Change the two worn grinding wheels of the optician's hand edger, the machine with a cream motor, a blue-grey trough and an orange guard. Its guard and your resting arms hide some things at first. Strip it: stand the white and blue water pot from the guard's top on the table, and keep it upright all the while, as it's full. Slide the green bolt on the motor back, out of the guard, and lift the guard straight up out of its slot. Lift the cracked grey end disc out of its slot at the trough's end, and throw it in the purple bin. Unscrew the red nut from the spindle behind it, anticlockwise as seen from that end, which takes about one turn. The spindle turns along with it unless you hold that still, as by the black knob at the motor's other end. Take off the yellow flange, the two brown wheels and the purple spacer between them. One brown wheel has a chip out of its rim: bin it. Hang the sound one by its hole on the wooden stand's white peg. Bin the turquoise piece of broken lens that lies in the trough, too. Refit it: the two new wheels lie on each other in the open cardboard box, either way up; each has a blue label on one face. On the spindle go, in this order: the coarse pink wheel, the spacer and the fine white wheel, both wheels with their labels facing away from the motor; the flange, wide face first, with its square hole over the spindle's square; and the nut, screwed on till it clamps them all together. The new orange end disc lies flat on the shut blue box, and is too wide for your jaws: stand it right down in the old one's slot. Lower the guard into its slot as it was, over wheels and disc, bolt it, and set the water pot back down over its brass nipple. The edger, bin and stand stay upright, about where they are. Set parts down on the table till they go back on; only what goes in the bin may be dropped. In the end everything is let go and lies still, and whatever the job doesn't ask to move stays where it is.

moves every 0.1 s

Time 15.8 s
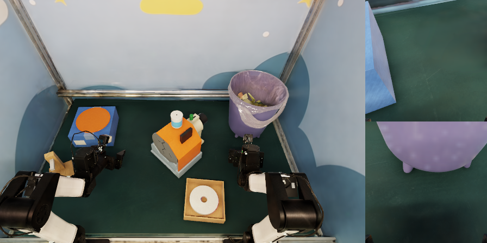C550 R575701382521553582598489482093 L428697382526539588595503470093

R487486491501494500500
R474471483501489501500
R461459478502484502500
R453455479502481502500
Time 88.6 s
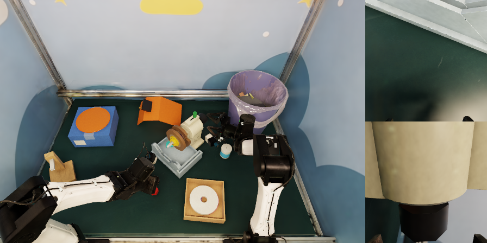C550 R534685413422516560489401511077 L472706351532579553591490460057

L527449543536511477500
L527445542536512477500
L528442540536513477500
L528442540537513478500
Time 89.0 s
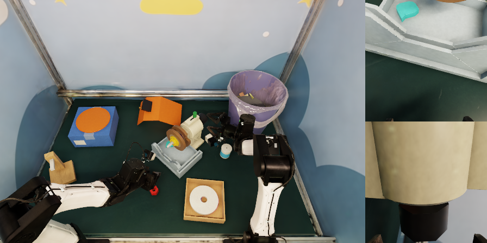C550 R534685413422516560489401511077 L474703357543563564587490451057

L527446538536514479500
L527450537536514480500
L527449536537515480500
L529448536539515480500
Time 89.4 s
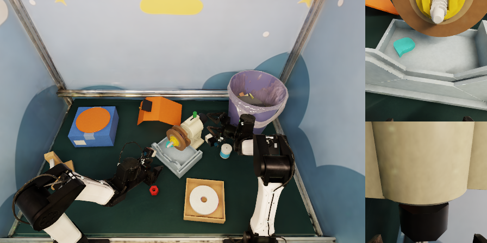C550 R534685413422516560489401511077 L477702367556542571580494440057

L529447535539515480500
L533445534535513481500
L535440534531510483500
L529438526526508484500
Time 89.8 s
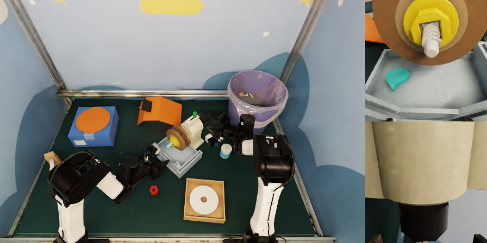C550 R534685413422516560489401511077 L484700375565524572574499433057

L523448520521506487500
L520461516516505490500
L520468518513504492500
L519469517512504492500
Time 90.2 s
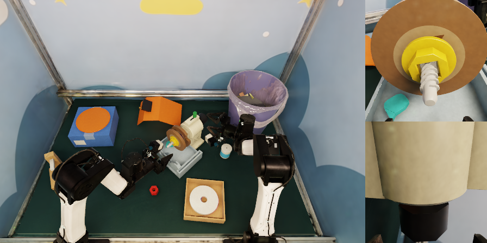C550 R534685413422516560489401511077 L488695379567517572573501432057

L517470515511503493500
L516474513510503494500
L515477512509503494500
L515478512509503494500
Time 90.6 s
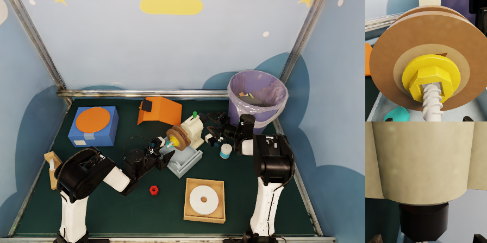C550 R534685413422516560489401511077 L490694382567515572573501432057

L515478512508503494500
L514478510508503494500
L512477508509503494500
L511478506509503494500
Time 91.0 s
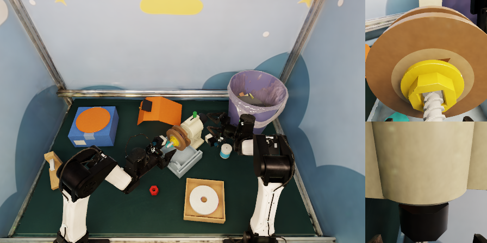C550 R534685413422516560489401511077 L491694383568515572573501432057

L510478505508503494500
L510476505509503494500
L510475505509503494500
L509477504509503494500
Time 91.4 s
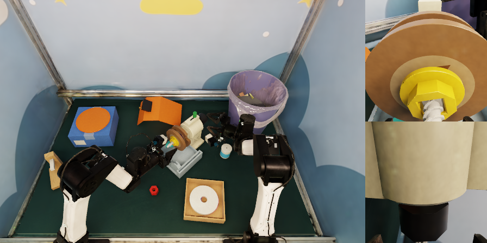C550 R534685413422516560489401511077 L492692384568513572572502431057

L506481502507503495500
L504486500506502496500
L502489500504501497500
L500493501503500498500
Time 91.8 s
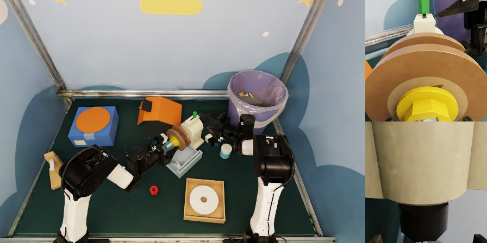C550 R534685413422516560489401511077 L494689384570506571571503430057

L500496501
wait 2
L499502500
L499502500
L499502500
L499502500
L499502500
L499502500
L499502500
L499502500
R510491493494504503495 L499502501497500499500
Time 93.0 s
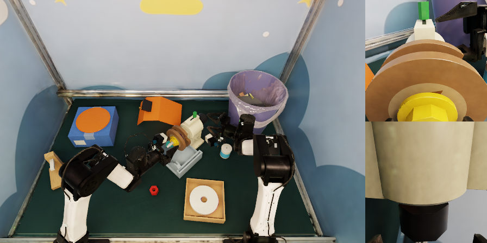C550 R534685412422516560489401512076 L494688384570505571571503430057

R520483486489509507495 L499502501496500497500
R519481487490509506500 L499502501496500497500
R519468489489511508495 L499502500495500496500
R517465491488512510495 L499502500494500495500
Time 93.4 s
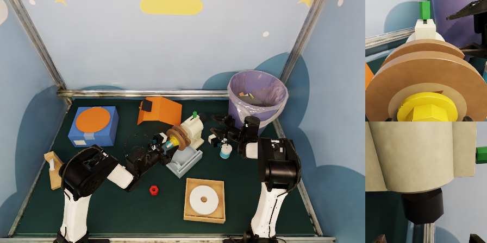C550 R538682408425518564496403522069 L494688384570505571571500430057

R510471486482513512493 L499502501493500494500
R505475487480514514495 L499502501492500493500
R496480488478513515493 L499502500492500493500
R491485489477513516495 L500502500491500493500
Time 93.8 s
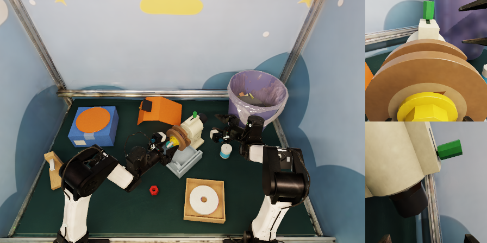C550 R540676404430520568509407536061 L494688384570505571571494430057

R482490488476511516493 L500502500492501493500
R480492488476511516495 L500502500492501493500
R481494486476511516494 L500502500492501493500
R483496485476511516500 L499502500492500492500
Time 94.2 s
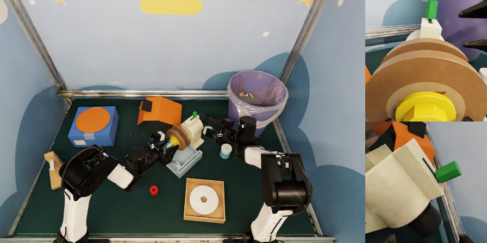C550 R532675400432526568526421556052 L494688384571505571570485431057

R486498482476510517494 L499502501493500494500
R489498480476510517495 L499501501495500496500
R491498477476510516493 L499500501497500497460
R492497474477509516495 L499500501498500498460
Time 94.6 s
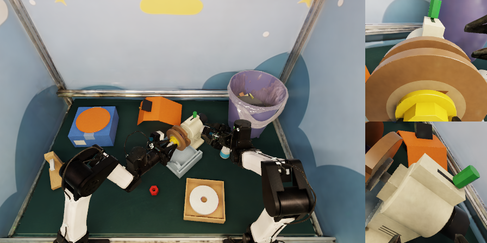C550 R527677393432531566541441570044 L494688384571506571570480432036

R491497473477509516493 L499500501498500498461
R490499472477510515500 L499500500498501499467
R486500473477511515494 L499500500499501499467
R483499473477511514500 L499500500499501500467
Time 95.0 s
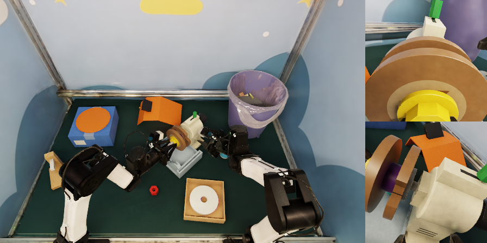C550 R522679384432537563553465577036 L494688384571506570569478431033

R477499476478513514493 L491500492
R474499479478514514495 L483500484
R469500482478515513493 L476500476
R468499486479516513495 L473499472
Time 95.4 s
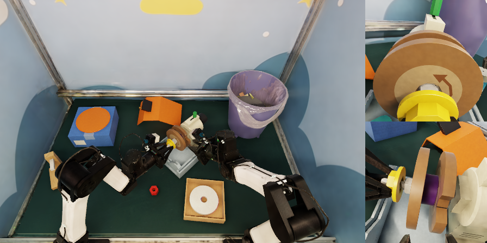C550 R511681376432543559561489578027 L489689380571506570569478431033

R481496493486514509500 L476498474
R494492501492512506500 L479498477
R504489506497509504500 L483498481497499502490
R505487507500507503500 L485494483494497504490
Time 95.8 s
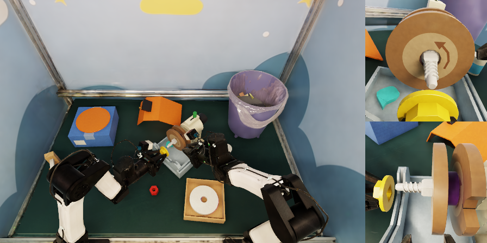C550 R507683374434546559567501574026 L483692373571512570570476433033

R503486506502505502500 L485492485490496506490
R503486505502504502500 L484499485485494509490
R502486504503502501500 L483514485480493512490
R501487503503501501500 L481526485475492515490
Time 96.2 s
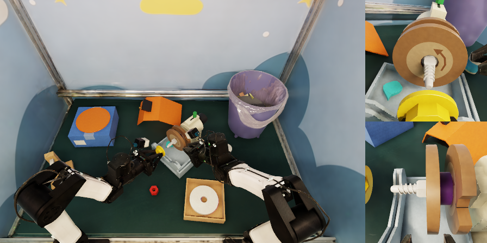C550 R508682374436546561570502572026 L480686370568519571573474437033

R499490503 L481533485473492516490
R499495501 L483531486474492517490
L485525487475492516490
L485521487476492516490
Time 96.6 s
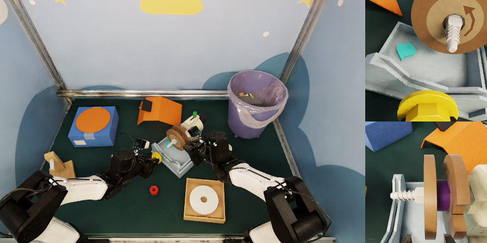C550 R508680375436544563570500571026 L475694367559546566581470449033

L484519486476493516490
L483518485477493516490
L482515484477493516490
L480513484477493516490
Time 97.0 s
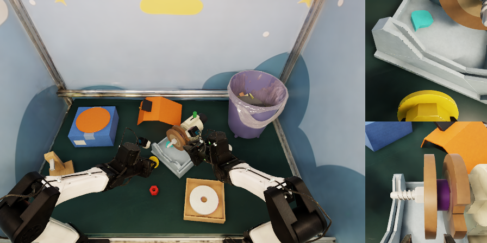C550 R508680375436544563570500571026 L472699365547568556588471461033

L480511483477493516490
L479512483476493517490
L478515480475493518490
L477515479474493518490
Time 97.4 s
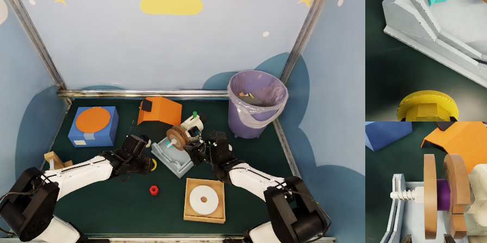C550 R508680375436544563570500571026 L469700363536583543593475472033

L475514478475493518490
L475512478475494518490
L474511478475494518490
L474509479475494518490
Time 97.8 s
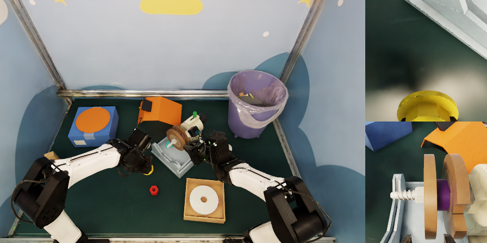C550 R508680375436544563570500571026 L465703359520596521597484482033

L474509478475494518490
L475508477474494518490
L477510478478495516490
L480512480482496513490
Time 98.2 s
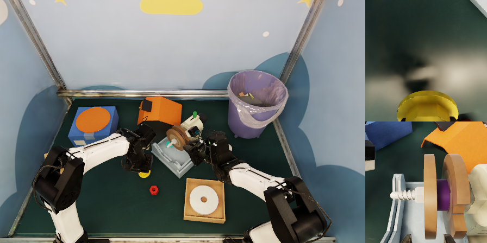C550 R508680375436544563570500571026 L462705358508600504599492489033

L482513481488498510490
L486511486492499507490
L490509490496500505490
L490508491496500505490
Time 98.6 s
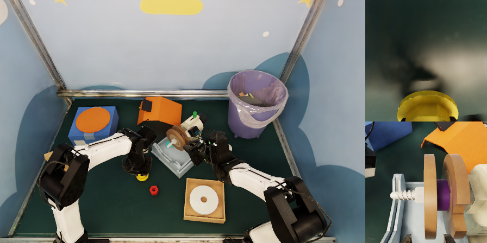C550 R508680375436544563570500571026 L460709355504600497600496491033

L490510491496500505490
L490511491496500505490
L491512491497500504490
L490512491497500504490
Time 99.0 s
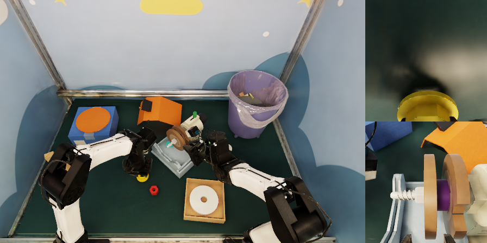C550 R508680375436544563570500571026 L460710355504600497600496491033

L491510492497500504490
L491507493497500504490
L491506492497500504490
L491505492497500504490
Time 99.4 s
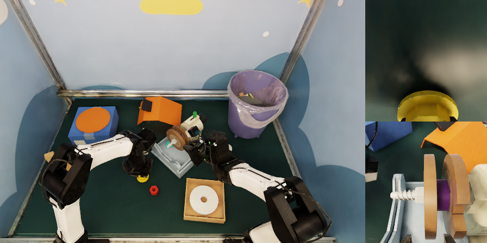C550 R508680375436544563570500571026 L460711355504600497600496491033

L491505491497500504490
L490505491497500505490
L491504492497500504490
L493502494498500504490
